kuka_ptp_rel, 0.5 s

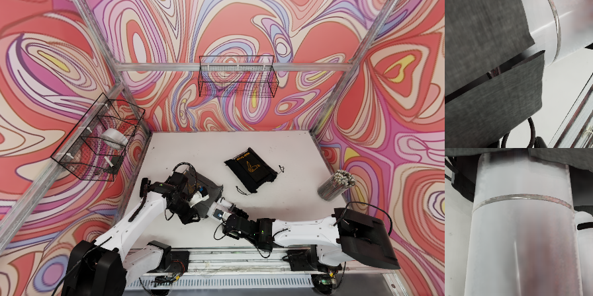R joints 76 91 41 0 22 0, 155 43 51, 52 48 -71, 83 -47 29, 64. L joints -17 69 42 -61 28 32, 150 177 81, -10 -46 -88, -73 -57 38, 22. Camera -60 62 799, 64 0 -77, -1 -100 -1

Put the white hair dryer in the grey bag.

R: PTP_REL {A1 0.09, A2 -0.14, A3 0.08, A4 -0.19, A5 0.06, A6 0.07}
R: GRIP(50.1)
L: PTP_REL {A1 -4.68, A2 -1.42, A3 -0.86, A4 1.82, A5 -0.35, A6 -4.93}
L: GRIP(0.0)
